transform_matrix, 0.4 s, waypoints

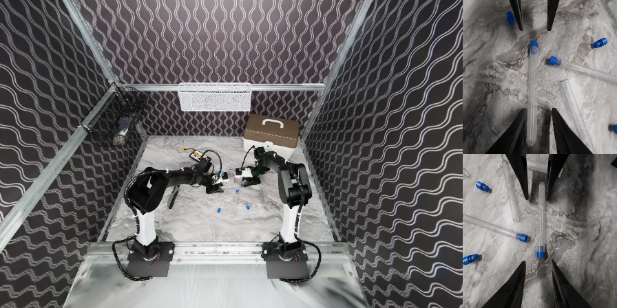R 343 -136 46, -9 55 -83, 99 14 -2, 37. L 318 0 20, 4 -66 -75, -99 -12 5, 38. Camera -135 -57 891, 63 0 -78, 0 -100 0
right matrix: -0.105 0.990 -0.090 0.343 0.827 0.137 0.545 -0.136 0.552 -0.018 -0.833 0.046; gripper: 0.037
left matrix: 0.126 -0.991 0.038 0.318 -0.745 -0.120 -0.656 0.000 0.655 0.055 -0.754 0.020; gripper: 0.038

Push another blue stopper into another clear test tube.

right matrix: -0.124 0.989 -0.083 0.345 0.822 0.149 0.550 -0.135 0.556 0.000 -0.831 0.051; gripper: 0.038
left matrix: 0.077 -0.994 0.078 0.330 -0.701 -0.109 -0.704 -0.011 0.709 -0.001 -0.706 0.049
